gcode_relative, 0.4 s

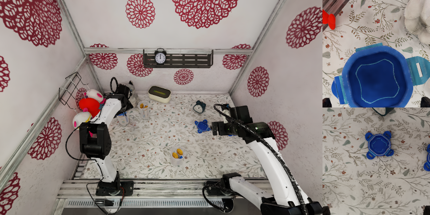R 248 -268 261, 57 5 -82, 9 -100 0, 92. L 433 322 170, 40 31 -86, 61 -79 0, 92. Camera -130 53 879, 64 0 -77, 0 -100 0

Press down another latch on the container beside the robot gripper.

T1 G91 G1 X0.0 Y0.0 Z0.0 A0.0 B0.0 C0.0 S93.0
T2 G91 G1 X-1.7 Y-0.3 Z-21.3 A0.0 B0.0 C0.0 S93.0
